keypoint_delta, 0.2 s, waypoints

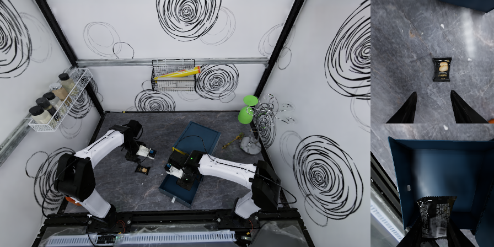R 10 776 300, -13 99 4, 44 2 90, 36. L -234 774 439, 17 98 4, -23 8 -97, 56. Camera 884, 1 74 67, 100 -1 0

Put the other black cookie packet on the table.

R510487496510501504506499496 L496487485500497482501504491
